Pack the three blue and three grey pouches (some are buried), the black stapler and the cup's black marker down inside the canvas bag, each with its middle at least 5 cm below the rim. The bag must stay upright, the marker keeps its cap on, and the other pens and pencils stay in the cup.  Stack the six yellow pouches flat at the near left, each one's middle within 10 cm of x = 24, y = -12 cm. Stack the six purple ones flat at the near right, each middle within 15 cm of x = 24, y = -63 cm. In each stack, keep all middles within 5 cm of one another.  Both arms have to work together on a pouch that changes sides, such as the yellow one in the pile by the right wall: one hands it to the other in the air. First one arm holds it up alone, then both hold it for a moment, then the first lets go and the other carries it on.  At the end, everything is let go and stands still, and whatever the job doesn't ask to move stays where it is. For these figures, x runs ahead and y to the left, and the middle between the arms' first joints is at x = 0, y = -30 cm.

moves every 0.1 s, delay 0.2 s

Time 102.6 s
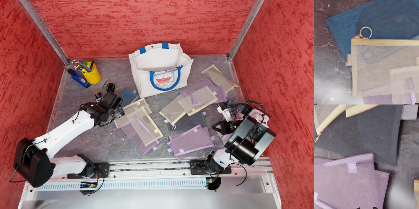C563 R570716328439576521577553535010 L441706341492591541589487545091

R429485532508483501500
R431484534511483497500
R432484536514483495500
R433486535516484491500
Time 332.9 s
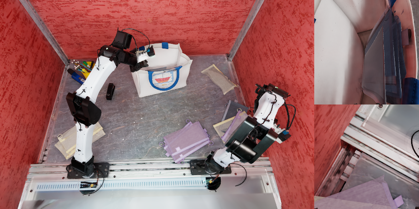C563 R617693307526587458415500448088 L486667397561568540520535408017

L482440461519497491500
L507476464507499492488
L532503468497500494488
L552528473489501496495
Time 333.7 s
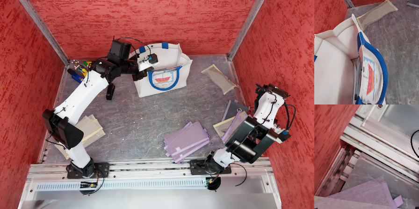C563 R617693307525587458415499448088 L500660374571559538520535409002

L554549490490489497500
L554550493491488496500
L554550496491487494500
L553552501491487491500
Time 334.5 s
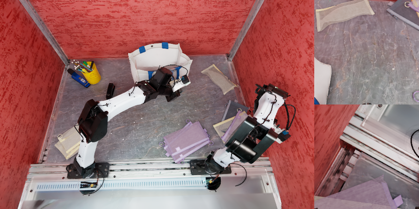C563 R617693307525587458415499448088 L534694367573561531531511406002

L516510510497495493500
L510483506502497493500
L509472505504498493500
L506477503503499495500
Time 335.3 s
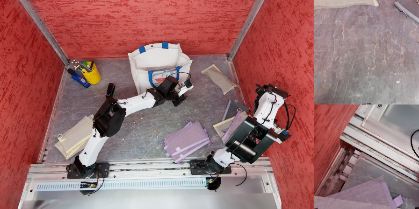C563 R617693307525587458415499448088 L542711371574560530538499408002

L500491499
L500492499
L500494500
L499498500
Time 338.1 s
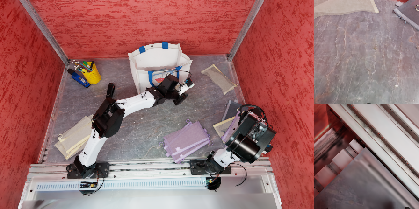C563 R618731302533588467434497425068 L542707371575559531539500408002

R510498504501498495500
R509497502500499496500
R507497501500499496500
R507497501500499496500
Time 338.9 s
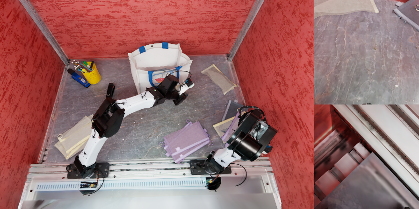C563 R620733302536588468435499424068 L542707371575559531539500408002

R502498501
R501499501
R501499502
R501499502
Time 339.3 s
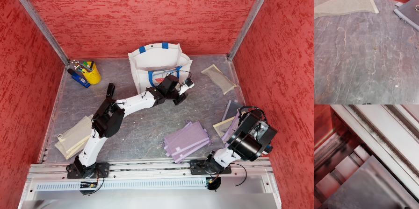C563 R620732302537587468435499424068 L542707371575558532539500408002

R501499502
R501499501
R501499501
R501499501
R501499501
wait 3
R500503500
R500507501
R500509501
R499510499
R496512510499497501500
R493513522499494501500
R491512533499490502500
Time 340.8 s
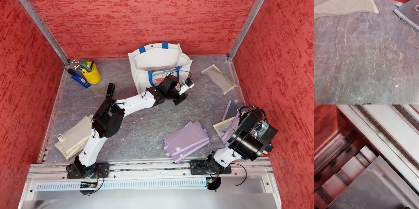C563 R622733303538587469435501424068 L542707371575558532539500408002

R487513541501488503500
R481513540502487505500
R475513538502485506500
R470515536502484507500
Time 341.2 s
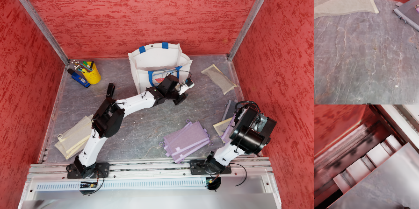C563 R622733312545584470444501417068 L542707371575558532539500408002

R466517534502484507500
R463516531502484507500
R459516528502484508500
R457516523502485509500
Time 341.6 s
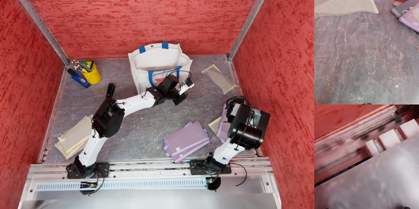C563 R615733324553582479462501407068 L542707371575558532539500408002

R459515516501487509500
R463516510501490509500
R471515503501494509500
R472514500501496510500
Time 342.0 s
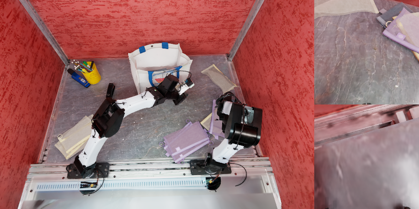C563 R607733332556582488479501402068 L542707371575558532539500408002

R472514499501496510500
R471514499500495510500
R473514498500496510500
R475513497500496509500
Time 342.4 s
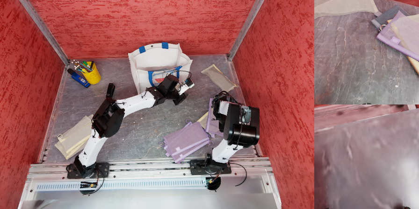C563 R603733334556582492484501401068 L542707371575558532539500408002

R475513497500496509500
R475513496500496509500
R478512496499497509500
R481512495499499509500
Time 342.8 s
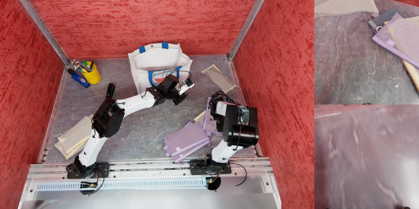C563 R600733335556583495489501401068 L542707371575558532539500408002

R483512494499500509500
R484512494499500509500
R484511494499500508500
R484511494499500509500
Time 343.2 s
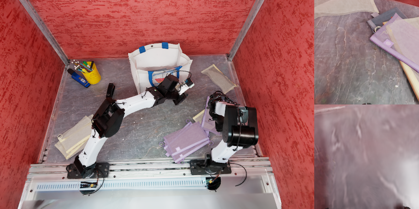C563 R599733335556583495490501400068 L542707371575558532539500408002

R484511494499500509500
R500500500500500500500
hold
hold
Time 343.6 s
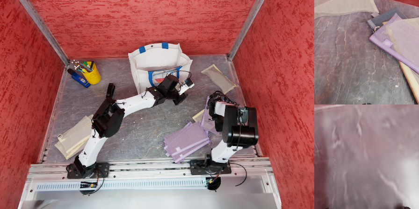C563 R598733335556583495491501400068 L542707371575558532539500408002

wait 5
R503494496498499501500 L498506489509511512500
R507488491496498501500 L495512478518522523500
R511476488495498502500 L496511474524529529500
R516465486495497500500 L496510473526532530500
R517456488497499501500 L494509478526533529500
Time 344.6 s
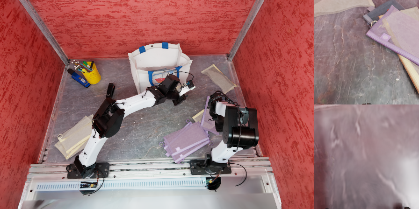C563 R599732334554584495491500400068 L542708369572563529529511405002

R516452490498500502500 L489511483525533529500
R507460497505510511460 L486512486524534528500
R497469502511520519460 L485512486523535528500
R490474506515525524460 L485511484522536528500
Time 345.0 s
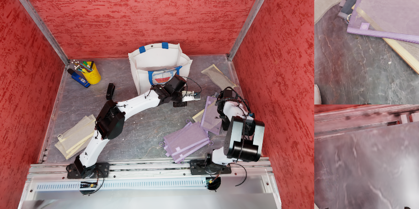C563 R603720332551586496488502401059 L543707364564573524492538408002

R486473507517529526477 L485510482521537527500
R488468510518528525487 L484509480520538527500
R491463513519528523500 L483509480519538527500
R497471509513518514500 L487506482517535523500
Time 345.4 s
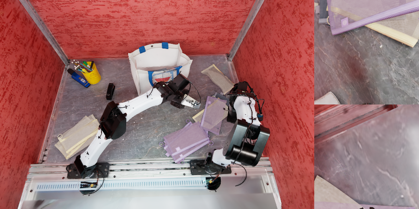C563 R603711336530595500463512408004 L541707361554581522454550427002

R501482504507509505500 L490504483515531520500
R500492499502503501500 L491505487510521515500
R502494498 L491506490505513511500
R503494499 L491508493502507508500
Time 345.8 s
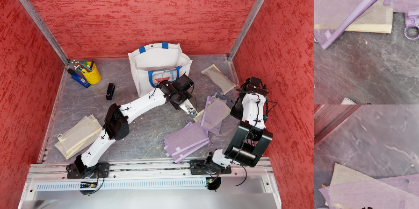C563 R602704339517598509446517417002 L541706357547586520426550455002

R504494499 L492507495501504506500
R504494499 L494506496500502504500
R504494499 L494506496500501504500
R504494499 L495505496499501503500
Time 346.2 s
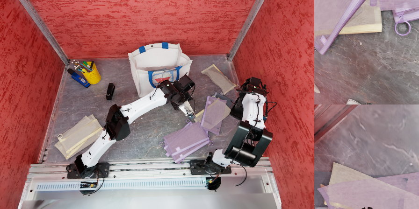C563 R602704339516598509446516418002 L540706356544588520420548463002

R504495500 L496505496
R504496500 L497504497
R503498500 L498503497
R503499499
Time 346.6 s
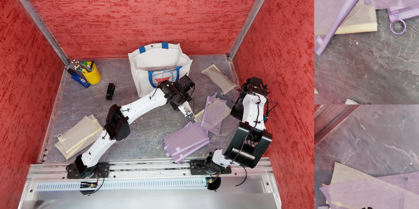C563 R602703339516598510445517418002 L539707356542589519419546464002

R502500499
L502496500
L502495501
L501495501
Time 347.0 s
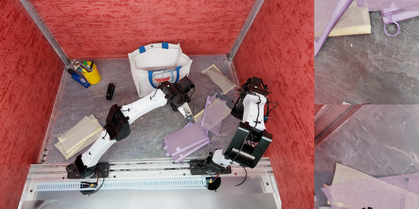C563 R602703339517598509445517418002 L538709355540590518418544464002

L501495501
L501495501
L501496501
L501495501
L501496501
L501496501
L501496501
L501496501
L501496501
L501496501
R492518495501505504540 L501496501
R484537489502510509540 L501496501
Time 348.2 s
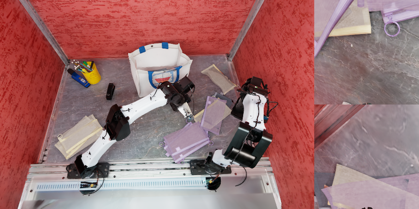C563 R603703339518598509445518418002 L538709355541590518418544464002

R476555479500512513540 L501496501
R473561476499513515527 L501496500
R475557480500512514517 L501497500
R478553483500511512500 L500498500
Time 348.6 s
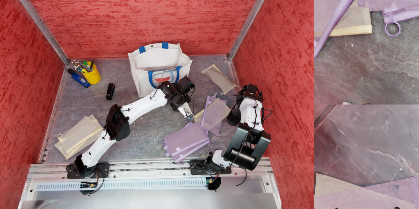C563 R599714333512599505438512423057 L538708355541589518418545464002

R483543488500507509500
R487536490498504507500 L500498500
R492523495499502505500
R494514498499501505500
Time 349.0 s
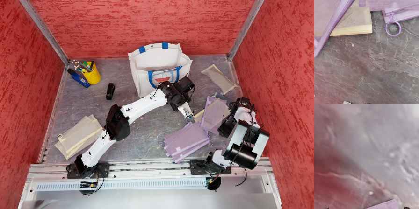C563 R593728325504600501430503428067 L538708355541589518418545464002

R494509498499501504500
R493508496499501505500
R492507496498501505500
R492507495498501505500
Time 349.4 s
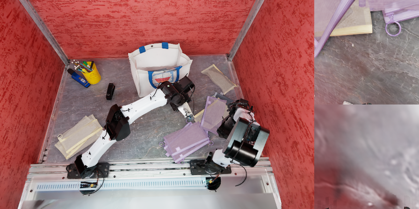C563 R593731326503600502430504429067 L538708355541589518418545464002

R493507495498500504500
R494505495498500503500
R497503497
R499501499
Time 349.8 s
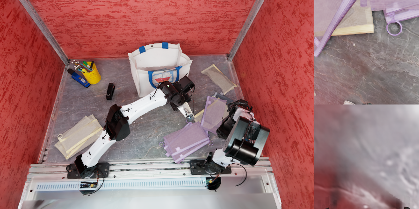C563 R591733325500600501429500429067 L538708355541589519419545464002

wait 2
R500503499
R500507500
R500508500
R500507500
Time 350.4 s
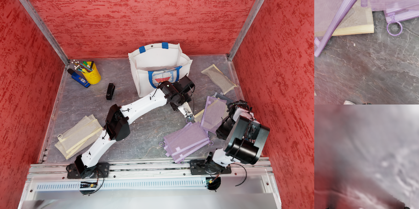C563 R591734324499600500429499429067 L538708355542589519419546464002

R497505513500499500500
R494503526500497500500
R490501537500494500500
R486501543501491500500
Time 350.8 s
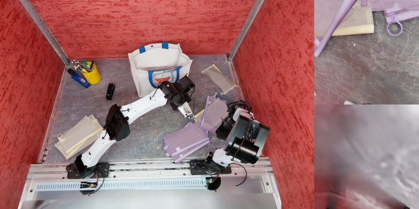C563 R591734326499600498429498429067 L538708355542589519419546464002

R479498541502488500500
R469500547501483500500
R459501551502478500500
R462504533502483501500
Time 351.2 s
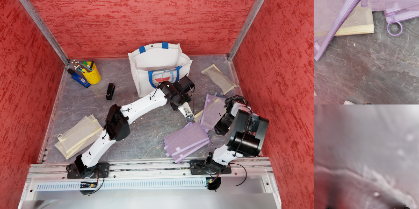C563 R588734334500600498435499424067 L538708355542589519419546464002

R477505514500490501500
R477506510500490501500
R474507508500490501500
R470504508500488502500
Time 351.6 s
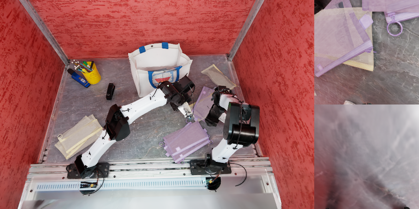C563 R578734344501600500449500414067 L538708355542589519419546464002

R476503505500491502500
R480502503499493502500
R482503502499494502500
R482505501499494502500
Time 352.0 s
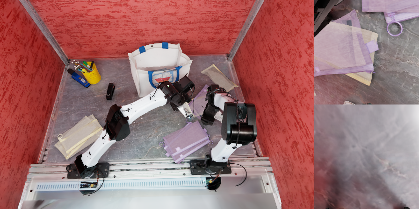C563 R571734346501600500459501409067 L538708355541589518419545464002

R484504501500494502500
R485503501500495501500
R485503500500495501500
R485504500500495501500
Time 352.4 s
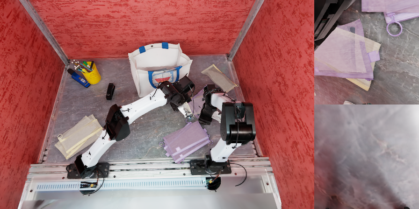C563 R567734346501600500464501407067 L538708355541589518419545464002

R487506500499495501500
R491505500499497501500
R492505500
R494505500
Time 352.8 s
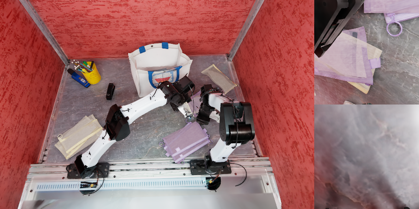C563 R564734346500600501467501406067 L538708355541589518419545464002

R494504500
R494504499
R494503499
R500500500500500500500
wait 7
R504494495498499500500 L501498500501484500500
R509487491496498500500 L502496501501468499500
R513475488495498500500 L503495499501473500500
R518463489496497500500 L504493497502485499500
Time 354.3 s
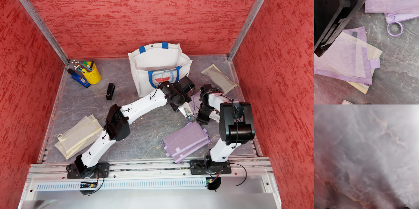C563 R565734346500600500467500406067 L538708355540589520421545459002

R520450498500494500500 L502493501502492499500
R520444502503492500500 L499494505502495500500
R517455515506477500525 L498494506502495500500
R515469526508463499525 L499494506502496500500
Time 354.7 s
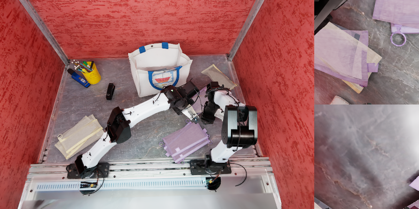C563 R570725345500600497467497406067 L540708352537590525426545449002

R512479532509454498513 L499494506502496500500
R511484535509451498500 L499494506502497500500
R511486536509450497500 L499498504502497500500
R511485539510450497500 L498502503
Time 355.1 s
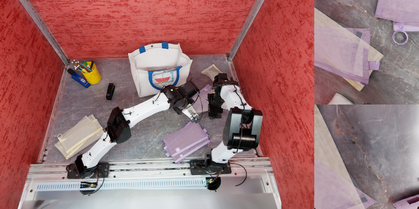C563 R575715353499600506501506400092 L540706353537589527428546448001

R511484539511450497500 L498503501
R511484539512450497500 L499504500
R510484537513450497500 L499504500
R509485536513449497500 L500503499
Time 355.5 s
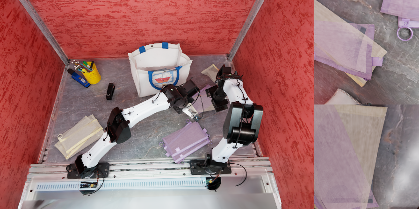C563 R577712362496599511539512409092 L540706354536589529429546447001

R508485534513449496500 L500502499
R508485533513450496500
R507486531514450496500
R506487528514450497500 L501498500
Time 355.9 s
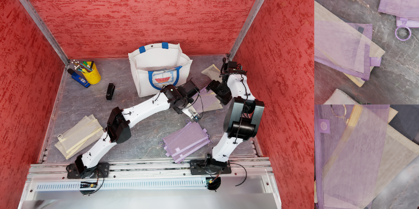C563 R580710371491598517575518436092 L539707354535589528428545447001

R505488525514450497500 L502497500
R504488524514450497500 L501497500
R502488521514450497500 L501498500
R501489520515450497500 L501498500
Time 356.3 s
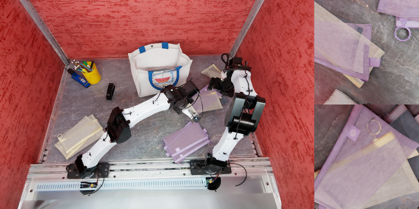C563 R583708378484596522595521477092 L539707354535589528428545447001

R500490516515450497500 L501498500
R500491514516450498500 L500498500
R501491514515456499500 L500498500
R503492515514461499500 L500498500
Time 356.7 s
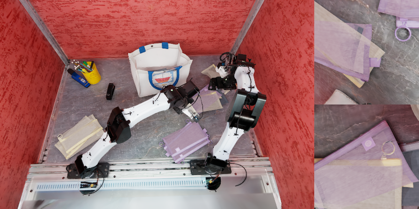C563 R584706383475594523594519528092 L539707354536589528429546447001

R501492512511473500500
R499493508508483500500
R497493504505490501500
R498493504504494502500
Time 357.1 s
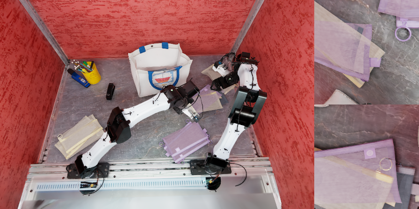C563 R586706386470592523583513555092 L539707354536589529429546447001

R498493505504496502500
R499493506504497502500
R499495505503498501500
R500497503
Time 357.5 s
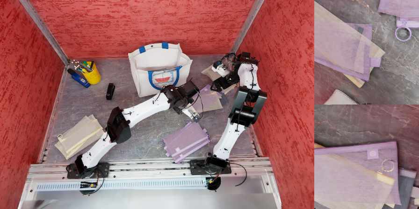C563 R585705386468592524580513558092 L539707354536589529429546447001

hold
hold
hold
hold
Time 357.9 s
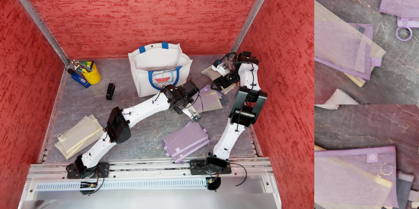C563 R585704387467591525579512560092 L539707354536589529429546447001

hold
R499516510502500500500 L503516510500501498500
R498533520504500500500 L506531520501501496500
R494549523502499501500 L503546526500501497500
R491559521 L500554530500500499500
R489552517499499501500 L500557526
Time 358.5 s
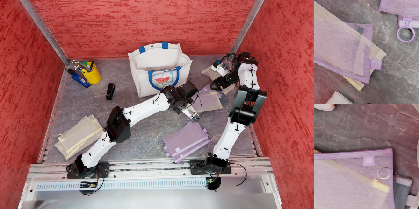C563 R585709389467591526579512560092 L539711356537588529429547447001

R488543514500500501500 L501565520498501503500
R490531510500501501500 L501565510496501504500
R491525505 L503558505496501504500
R492517500499501501500 L503544501497501503500
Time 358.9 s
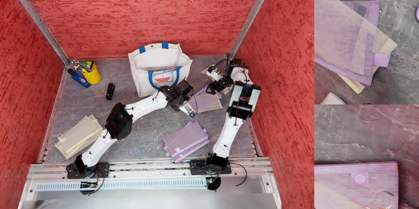C563 R583726394465591523578514561092 L538723365538588530431548446001

R493511498 L501536499498501503500
R494507498 L500531499498501503500
R494506497 L499531498497501503500
R494507497 L497532497497501504500
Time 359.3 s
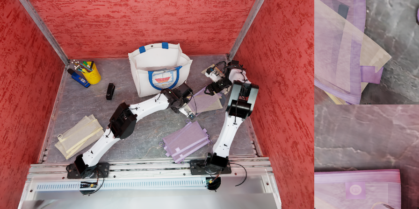C563 R583729395465591524578514561092 L539727366538587530431549446001

R494507496 L497532497497501504500
R495505497 L496532496497501505500
R496502499 L497531496497501505500
L497528496497501504500
